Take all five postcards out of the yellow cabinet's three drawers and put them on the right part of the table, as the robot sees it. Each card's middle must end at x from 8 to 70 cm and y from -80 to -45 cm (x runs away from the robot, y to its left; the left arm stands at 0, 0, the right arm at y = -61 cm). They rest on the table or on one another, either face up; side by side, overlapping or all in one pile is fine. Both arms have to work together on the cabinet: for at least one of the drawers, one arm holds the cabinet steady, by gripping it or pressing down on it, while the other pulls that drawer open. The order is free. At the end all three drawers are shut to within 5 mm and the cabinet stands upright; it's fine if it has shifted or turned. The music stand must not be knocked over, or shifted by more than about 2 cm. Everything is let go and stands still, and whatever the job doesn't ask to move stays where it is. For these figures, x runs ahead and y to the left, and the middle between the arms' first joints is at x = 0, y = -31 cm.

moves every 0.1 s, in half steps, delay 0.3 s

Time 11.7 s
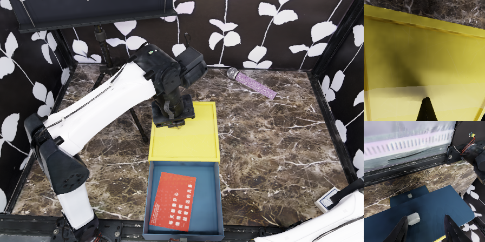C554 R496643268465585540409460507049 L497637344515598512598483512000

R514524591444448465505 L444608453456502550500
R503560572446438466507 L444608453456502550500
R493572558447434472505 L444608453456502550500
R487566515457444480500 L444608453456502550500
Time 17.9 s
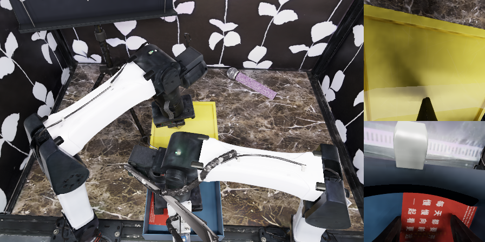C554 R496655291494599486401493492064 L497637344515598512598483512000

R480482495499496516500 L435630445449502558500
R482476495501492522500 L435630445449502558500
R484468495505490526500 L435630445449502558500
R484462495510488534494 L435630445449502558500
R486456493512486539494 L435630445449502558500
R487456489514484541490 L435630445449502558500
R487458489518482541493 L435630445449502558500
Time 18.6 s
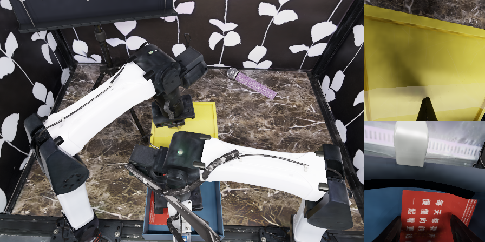C554 R495654291491599488401490491063 L497637344515598512598483512000

R486462491520484543492 L435630445449502558500
R484466493520488543495 L435630445449502558500
R484468495518494543492 L435630445449502558500
R484468497518500543494 L435630445449502558500
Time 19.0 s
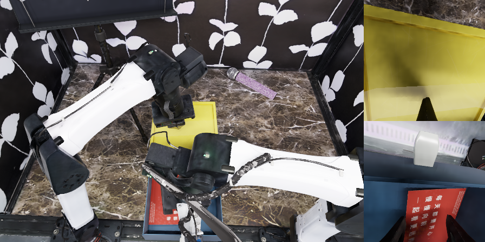C554 R497649291479597493403478486053 L497637344515598512598483512000

R484470499518504543492 L435630445449502558500
R486468503520506543494 L435630445449502558500
R486472505522512539493 L435630445449502558500
R486476507524518535500 L435630445449502558500
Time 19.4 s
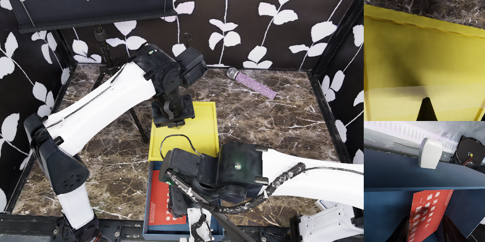C554 R497646290463593500409464480044 L497637344515598512598483512000

R488480507523522531494 L435630445449502558500
R490484504521524529500 L435630445449502558500
R490484502515524529494 L435630445449502558500
R490486498511522531500 L435630445449502558500
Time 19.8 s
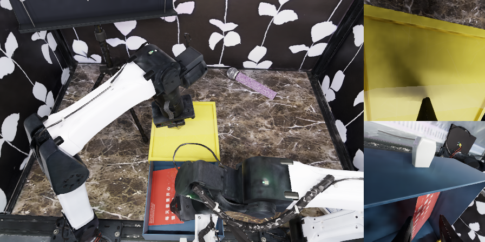C554 R497643290447584513416451478034 L497637344515598512598483512000

R490488496498522532495 L435630445449502558500
R490490494487522531500 L435630445449502558500
R488490495479520531495 L435630445449502558500
R490492492477520531500 L435630445449502558500
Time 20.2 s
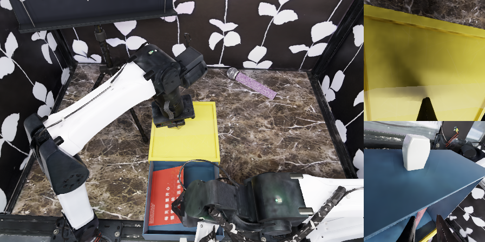C554 R497642290442577525419445481028 L497637344515598512598483512000

R494500492477512525495 L435630445449502558500
R498502490477504523500 L435630445449502558500
R494506490477492521495 L435630445449502558500
R490514490477482517500 L435630445449502558500
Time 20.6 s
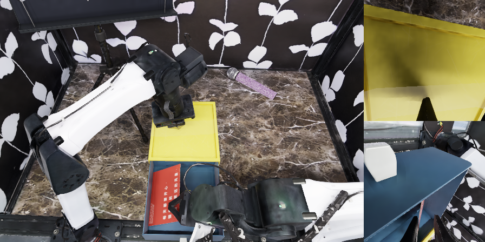C554 R495641289434570527426433492022 L497637344515598512598483512000

R494518496480482511492 L435630445449502558500
R500520494486482509494 L435630445449502558500
R510520494490486502493 L435630445449502558500
R520522497494492498494 L435630445449502558500
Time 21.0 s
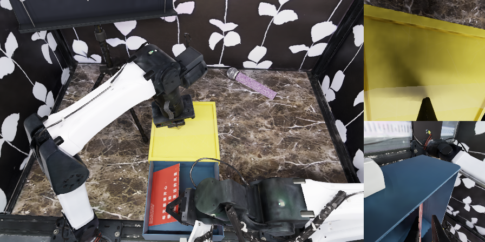C554 R492642288426565517434425501014 L497637344515598512598483512000

R520512499498496498495 L435630445449502558500
R518510499 L435630445449502558500
R515502481496496500500 L435630445449502558500
R512498465490496500500 L435630445449502558500
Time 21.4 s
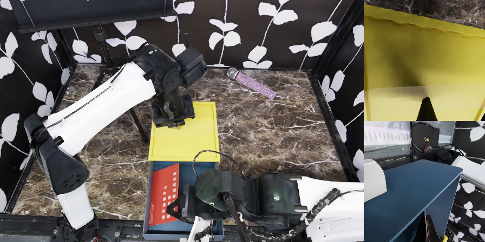C554 R492644288424564509436423502002 L497637344515598512598483512000

R513494469490498498500 L435630445449502558500
R511492475492498496504 L435630445449502558500
R507474484495498480500 L435630445449502558500
R504456490496498466500 L435630445449502558500
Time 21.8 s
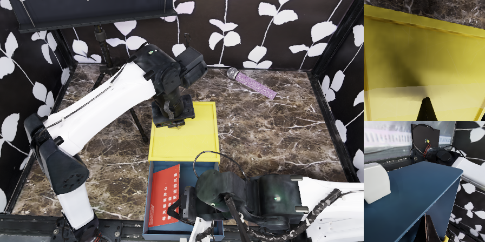C554 R492644287424564508436424503001 L497637344515598512598483512000

R504432492500500468500 L435630445449502558500
R508414490505498478500 L435630445449502558500
R514398489508498490500 L435630445449502558500
R514392491510500494500 L435630445449502558500
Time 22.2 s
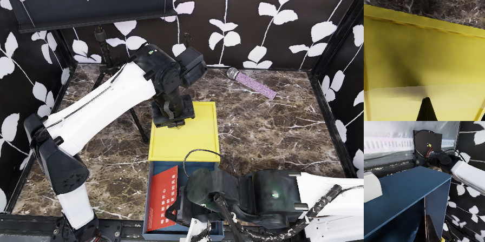C554 R491639285431572506428431505001 L497637344515598512598483512000

R514432497510500496500 L435630445449502558500
R514470501508500496500 L435630445449502558500
R526516507505502486500 L435630445449502558500
R528528507505502484500 L435630445449502558500
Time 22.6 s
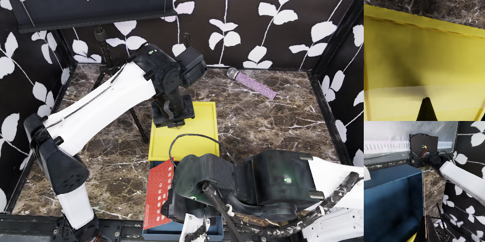C554 R489622283433574506426433503001 L497637344515598512598483512000

R524522507505502486500 L435630445449502558500
R522518507506502490500 L435630445449502558500
R518516505506500492500 L435630445449502558500
R514510503504500494500 L435630445449502558500
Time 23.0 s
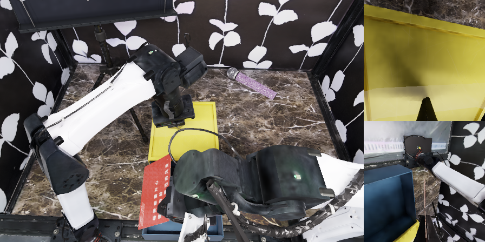C554 R489619282433574506426433502002 L497637344515598512598483512000

R510508502 L435630445449502558500
R508502500 L435630445449502558500
L435630445449502558500
L435630445449502558500
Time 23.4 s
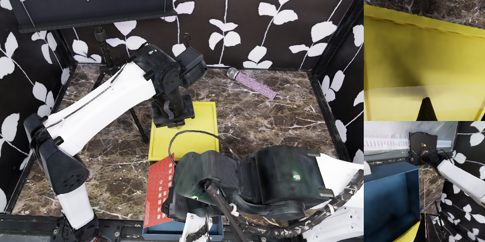C554 R491621283436576508423436502002 L497637344515598512598483512000

R502496498 L435630445449502558500
R500496500 L435630445449502558500
L435630445449502558500
L435630445449502558500
